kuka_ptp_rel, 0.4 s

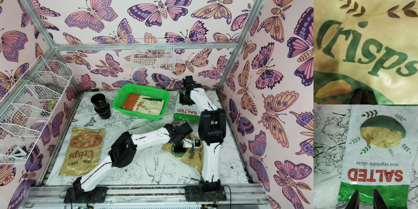R joints 7 124 110 -53 6 11, 516 -259 123, 40 -4 -92, -9 -100 0, 21. L joints -63 147 126 -49 14 32, 227 -223 19, -6 -40 -91, -99 12 1, 6. Camera -124 -62 888, 63 0 -77, -1 -100 -1

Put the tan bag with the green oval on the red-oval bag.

R: GRIP(21.8)
L: PTP_REL {A1 0.05, A2 -0.23, A3 4.37, A4 -4.60, A5 0.02, A6 0.05}
L: GRIP(3.9)
